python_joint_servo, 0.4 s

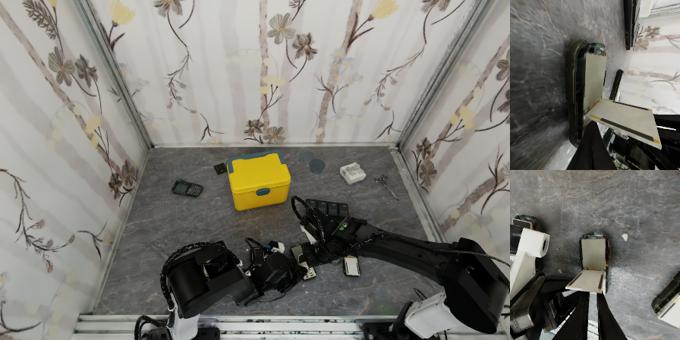R joints 45 89 54 -41 -4 32, 210 -73 71, 12 23 -97, 25 -95 -19, 11. L joints -59 108 28 48 6 -87, 188 -58 26, 32 -79 -53, 21 -48 85, 0. Camera -100 94 904, 63 0 -78, -2 -100 -2
right.servo_j([0.783, 1.552, 0.951, -0.710, -0.075, 0.551])
right.gripper.move(0.011)
left.servo_j([-1.031, 1.877, 0.491, 0.835, 0.098, -1.519])
left.gripper.move(0.000)

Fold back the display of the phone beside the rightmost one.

right.servo_j([0.729, 1.691, 1.021, -0.627, -0.099, 0.472])
left.servo_j([-1.031, 1.880, 0.486, 0.799, 0.098, -1.519])
